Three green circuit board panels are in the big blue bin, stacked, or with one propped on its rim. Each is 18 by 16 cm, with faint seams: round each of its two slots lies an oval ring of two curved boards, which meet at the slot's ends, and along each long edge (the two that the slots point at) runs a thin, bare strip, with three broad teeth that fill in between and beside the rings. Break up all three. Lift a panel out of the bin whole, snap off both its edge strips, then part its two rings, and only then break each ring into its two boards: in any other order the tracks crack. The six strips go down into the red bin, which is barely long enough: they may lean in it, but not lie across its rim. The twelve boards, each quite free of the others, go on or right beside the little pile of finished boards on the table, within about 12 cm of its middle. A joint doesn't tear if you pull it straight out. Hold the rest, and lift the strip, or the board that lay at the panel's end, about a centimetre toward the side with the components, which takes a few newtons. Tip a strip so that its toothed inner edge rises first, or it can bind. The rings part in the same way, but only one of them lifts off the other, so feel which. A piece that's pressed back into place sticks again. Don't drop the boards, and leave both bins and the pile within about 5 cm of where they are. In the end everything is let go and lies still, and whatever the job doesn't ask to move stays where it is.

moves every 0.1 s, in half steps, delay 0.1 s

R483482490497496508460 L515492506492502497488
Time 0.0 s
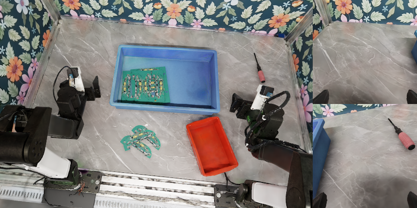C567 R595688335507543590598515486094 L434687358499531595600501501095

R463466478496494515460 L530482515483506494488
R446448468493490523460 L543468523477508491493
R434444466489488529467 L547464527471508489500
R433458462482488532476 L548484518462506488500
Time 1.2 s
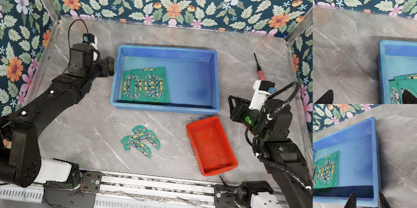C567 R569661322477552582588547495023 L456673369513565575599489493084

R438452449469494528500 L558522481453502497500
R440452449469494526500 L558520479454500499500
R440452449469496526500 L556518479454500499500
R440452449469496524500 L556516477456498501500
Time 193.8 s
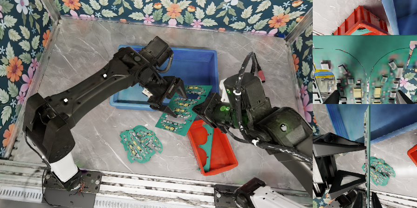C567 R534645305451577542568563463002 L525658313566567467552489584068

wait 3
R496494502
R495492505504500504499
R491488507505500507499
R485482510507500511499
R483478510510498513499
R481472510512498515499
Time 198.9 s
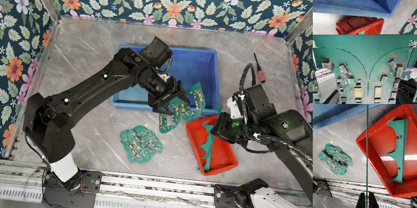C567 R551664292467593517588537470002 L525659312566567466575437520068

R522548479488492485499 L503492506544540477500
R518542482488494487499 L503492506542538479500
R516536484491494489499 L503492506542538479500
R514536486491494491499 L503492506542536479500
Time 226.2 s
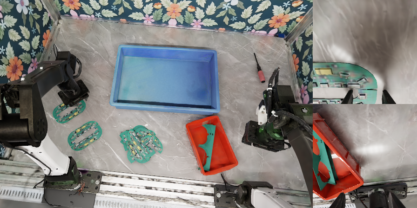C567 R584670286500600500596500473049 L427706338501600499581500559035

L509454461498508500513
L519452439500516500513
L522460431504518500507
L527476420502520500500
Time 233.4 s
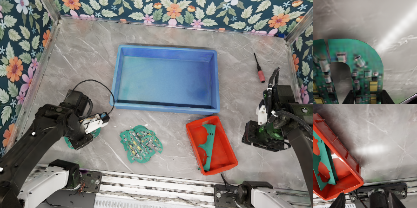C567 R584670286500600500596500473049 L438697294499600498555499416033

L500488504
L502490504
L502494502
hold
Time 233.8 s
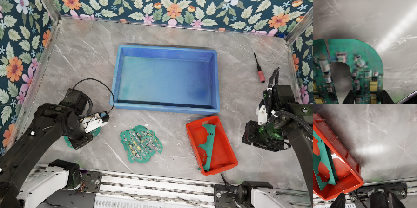C567 R584670286500600500596500473049 L438696295499600499555499416033

hold
hold
hold
L528498495493500495490
L555494491487502491490
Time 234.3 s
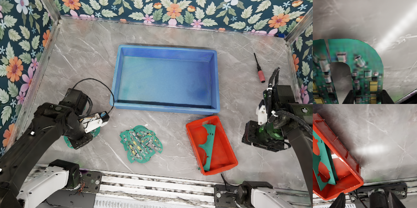C567 R584670286500600500596500473049 L439695295499600498555499416032

L581492486480502486490
L590492481476498483490
L594492477474494481490
L566494478478492486490
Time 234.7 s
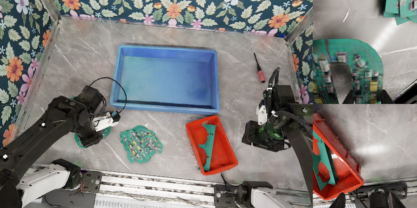C567 R584670286500600500596500473049 L452694294505599489550488414032

L566494478478492486490
L572492477476494485490
L588492476472496483490
L568494480476496487490
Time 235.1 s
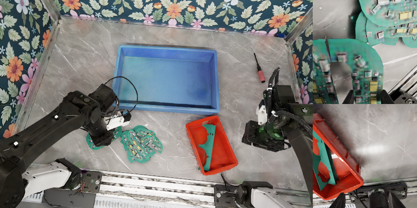C567 R584670286500600500596500473049 L463692292511597479549477416032

L568494478476496487490
L574492477476496485490
L592490475472500483490
L568492480478498486490
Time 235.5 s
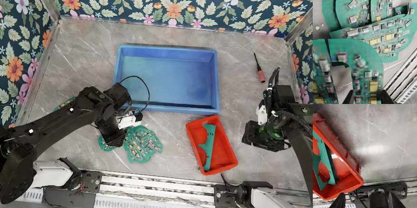C567 R584670286500600500596500473049 L474691289516594469546465418032

L570492480476498485490
L576492479476498485490
L590492477472500483490
L586500478474500483490
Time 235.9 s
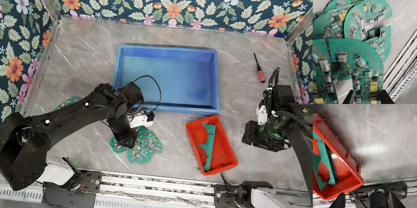C567 R584670286500600500596500473049 L485689287521589460543455422032

L576506479474498485490
L552520484480496488490
L533530488487496491490
L517538492493498493490
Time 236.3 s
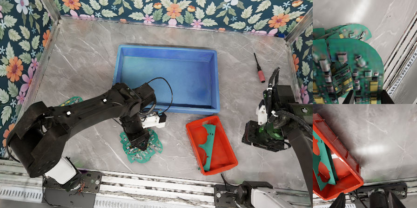C567 R584670286500600500596500473049 L493691286525584453542446426032

L511544491495498495490
L507548491496500496490
L505546493
L503532494
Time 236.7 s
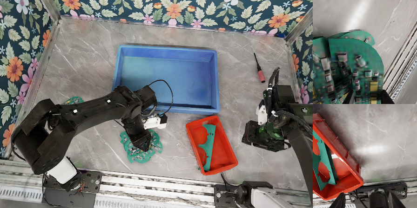C567 R584670286500600500596500473049 L495696286527584453541445427032

L501522492
L499506490
L496494486494500501490
L496484486494500501490
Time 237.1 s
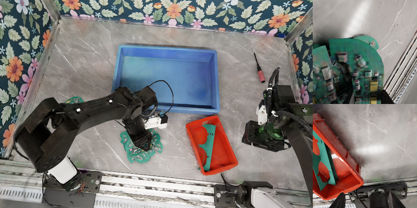C567 R584670286500600500596500473049 L495697286528584453540446427032

L496474486494500501490
L499464490
L501458490
L499468490
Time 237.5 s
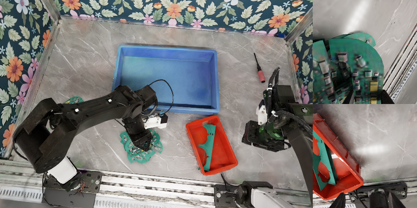C567 R584670286500600500596500473049 L495693286527584453541445427032

L497480488
L496490486
L499492488
L501492490
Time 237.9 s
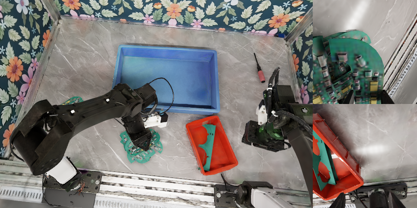C567 R584670286500600500596500473049 L495692286527584452541445427032

L501492492
L501492492
L501494494
L502498496
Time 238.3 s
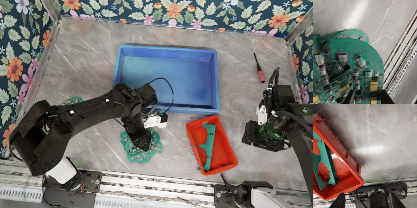C567 R584670286500600500596500473049 L495691285527583452541444428032

hold
hold
hold
hold
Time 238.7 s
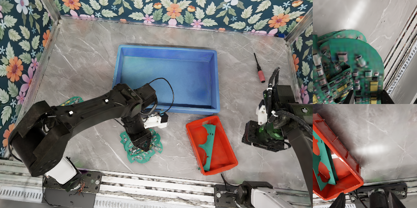C567 R584670286500600500596500473049 L495690285528583451540444428032

L491506505509502505490
L483510510517504510490
L472518519532508516490
L461524529543510521490
L454530538549512526490
L453532546554512528490
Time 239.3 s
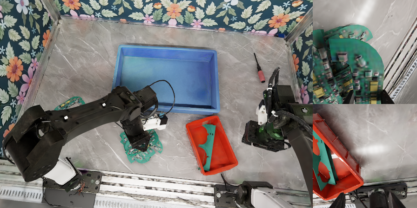C567 R584670286500600500596500473049 L491692286520590462539457419032

L454534550558512527490
L452532552558510527490
L456532552555510526490
L464532553551508522490
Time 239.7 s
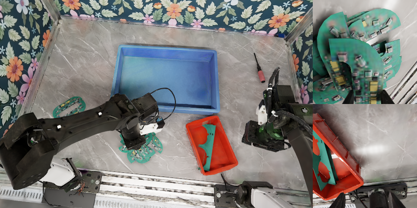C567 R584670286500600500596500473049 L485696289506598483536482409032

L475534545540504517490
L484532538529500511490
L492522533521498506490
L495514527517498504490
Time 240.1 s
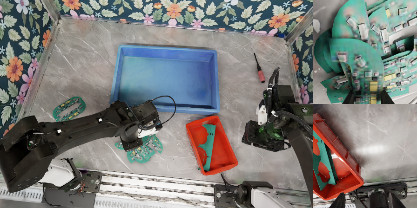C567 R584670286500600500596500473049 L482700292501600495534495406032

L497510523512498503514
L494510519510498503510
L494510515509498505507
L494510515509498505500
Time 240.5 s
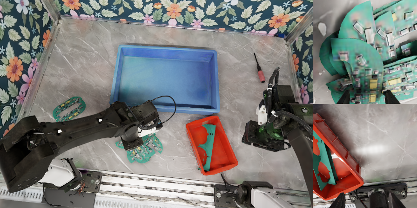C567 R584670286500600500596500473049 L482700293501600497534497406043

L495508513506500503500
L495506509
L493486507
L491464507
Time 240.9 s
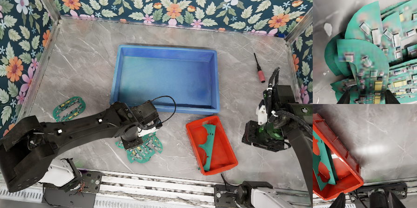C567 R584670286500600500596500473049 L482701294500600499535499406043

L468452520502498502505
L445442533502496502505
L443446533500496500500
L437456532500498500500
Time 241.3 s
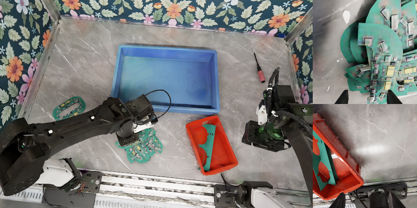C567 R584670286500600500596500473049 L475695299499600501540501408047

L435464532498500500500
L426468537498500498500
L443474527
L443480525498506498500
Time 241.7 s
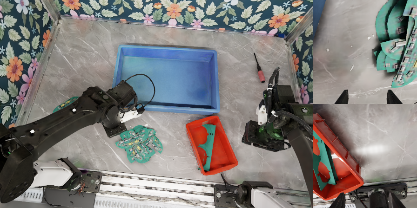C567 R584670286500600500596500473049 L464692306499600501545501411047

L441482527498506498500
L430482534498502498500
L445484525
L449484526498506496500
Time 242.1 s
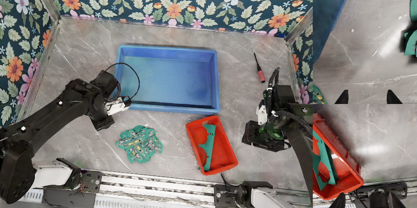C567 R584670286500600500596500473049 L453692311498600500548501413047

L445484531500506496500
L432484540500502496500
L450486534
L452490534498506496500
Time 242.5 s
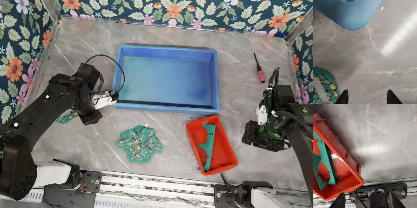C567 R584670286500600500596500473049 L442691316498600500552501414047

L448496536498504496500
L435498544499502494500
L450496538499502494500
L454502540501504494500
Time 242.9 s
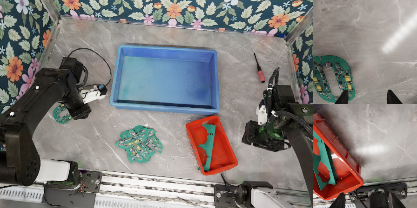C567 R584670286500600500596500473049 L431692321497600497555499416047

L453510544503504494500
L441518549503502494500
L455514544503502494500
L463512545505504495500
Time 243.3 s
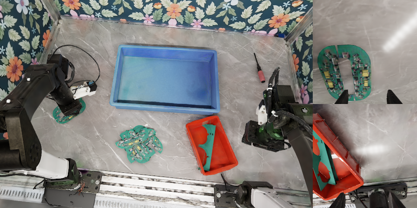C567 R584670286500600500596500473049 L422696325498600496557498418047

L469512542507504495500
L466514540505502495500
L468512536505502495500
L476508533505502495500
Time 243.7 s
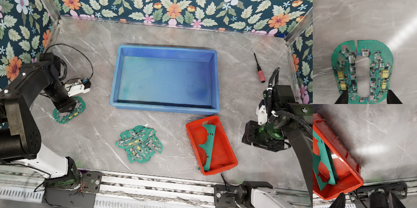C567 R584670286500600500596500473049 L416699329498600496558498418047

L481504528505504495500
L489500523503504494500
L492500521503502494500
L496504519503502494500
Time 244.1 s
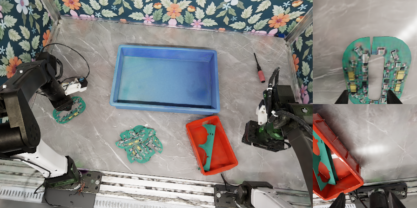C567 R584670286500600500596500473049 L414701331498600497558499418047

L496506517503502494500
L496510517503502494500
L496510517503502494500
L498506514503502494500
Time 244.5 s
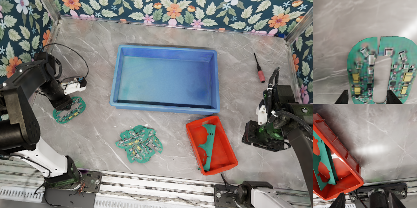C567 R584670286500600500596500473049 L412703332498600497558499418047

L501502512501502494500
L503498510501502494500
L505498509501502494500
L505496509501502494500
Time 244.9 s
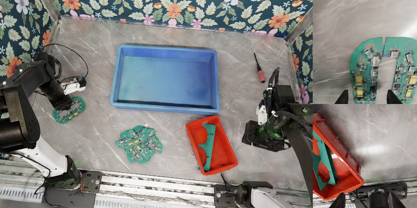C567 R584670286500600500596500473049 L412703333498600498558499418047

L505496509501502494500
L505496507501502494500
L504498504
L504498500
L504500498
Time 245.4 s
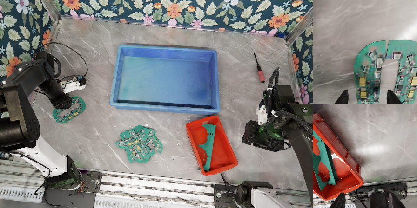C567 R584670286500600500596500473049 L412703334500600499557499418047

hold
hold
hold
hold
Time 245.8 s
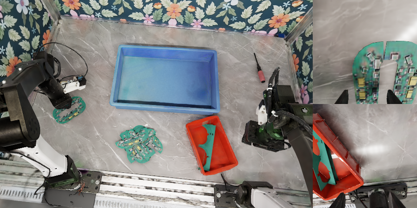C567 R584670286500600500596500473049 L412703334501600498557498418047

hold
L493508495
L487518489
L487518489
L493516491
L499512494
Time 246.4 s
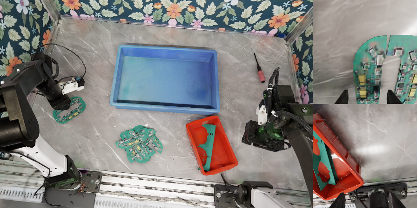C567 R584670286500600500596500473049 L411704333501600498558498418047

L502510496
L502516496
L501524494
L502528496
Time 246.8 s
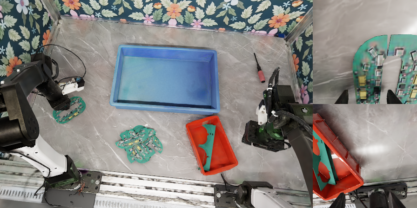C567 R584670286500600500596500473049 L411705333501600498557498418047

L502528498
L500520500
L502520498
L502520498500500502478
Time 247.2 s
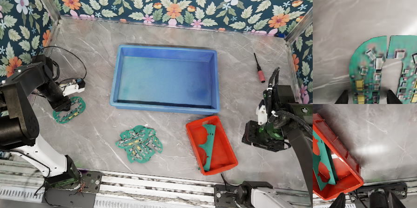C567 R584670286500600500596500473049 L411706333501600498557498418047

L502520498500500502478
L503520494500500500487
L505520489498500498493
L505520489498500498493
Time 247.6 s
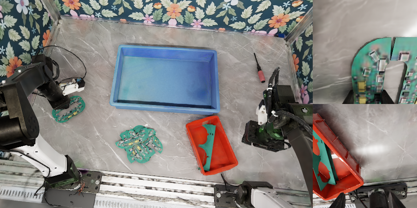C567 R584670286500600500596500473049 L410706334500600500557500418032

L505520489498500498493
L507506491
L507492491
L507470493
L507448495
L506436499
L505430505
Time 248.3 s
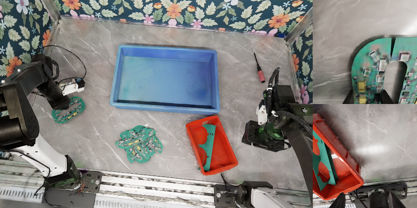C567 R584670286500600500596500473049 L410703333501600497557497418032

L506446501
L506464497
L505478495
L504480500
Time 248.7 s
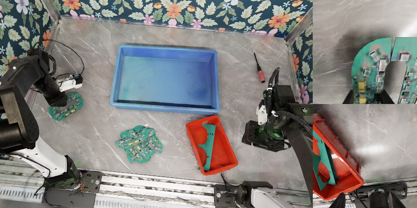C567 R584670286500600500596500473049 L411699333501600497557497418032

L504480504
L502480504
L503482506
L501486506
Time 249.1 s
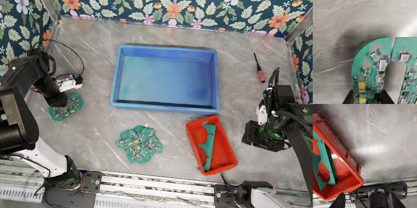C567 R584670286500600500596500473049 L411697333501600497557498418032

L500494504
hold
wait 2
L510480485502498504490
L518456468507496507490
